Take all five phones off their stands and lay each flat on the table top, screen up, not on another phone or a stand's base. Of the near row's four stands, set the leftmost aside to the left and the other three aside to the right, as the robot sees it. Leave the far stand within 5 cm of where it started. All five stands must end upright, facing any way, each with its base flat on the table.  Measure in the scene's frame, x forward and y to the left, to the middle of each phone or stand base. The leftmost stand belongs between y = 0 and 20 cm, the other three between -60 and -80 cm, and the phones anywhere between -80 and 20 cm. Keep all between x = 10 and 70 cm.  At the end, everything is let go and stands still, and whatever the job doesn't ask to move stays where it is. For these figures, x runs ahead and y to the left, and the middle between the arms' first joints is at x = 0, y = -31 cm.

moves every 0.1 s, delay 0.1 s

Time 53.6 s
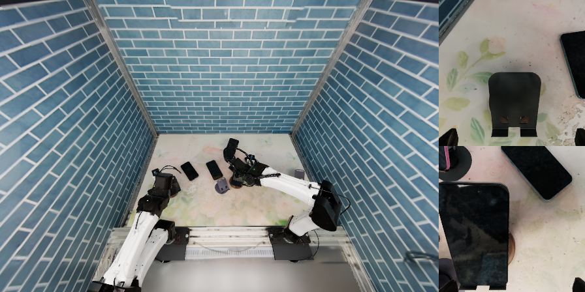C550 R528683348513585551596502472091 L423680332473574562590496544093

R481496504503505494500
R500498501503505493500
R509499500503504492500
R512500500502503492500
R512501500502502492500
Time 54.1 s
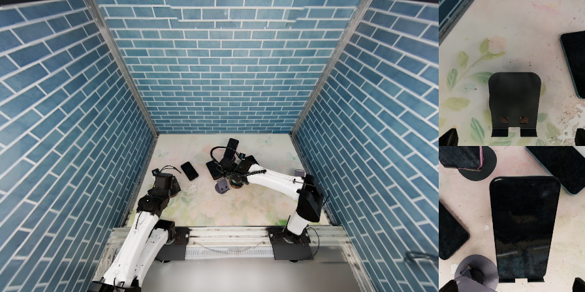C550 R521682349513585551595503469091 L423680332473574562590496544093

R511500501502502492500
R511500501502502492500
R509500501502502493500
R506500501502501495500
R504500500501501497500
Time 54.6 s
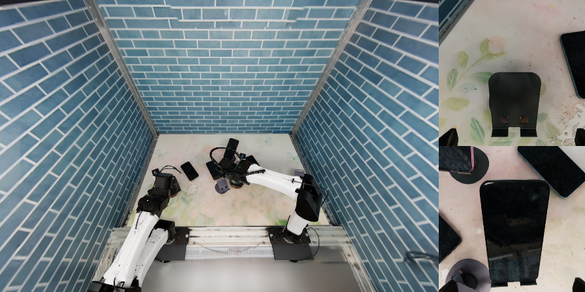C550 R523682350519583552595498468091 L423680332473574562590496544093

hold
hold
hold
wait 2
R496500511502496505500
R492501521503493508500
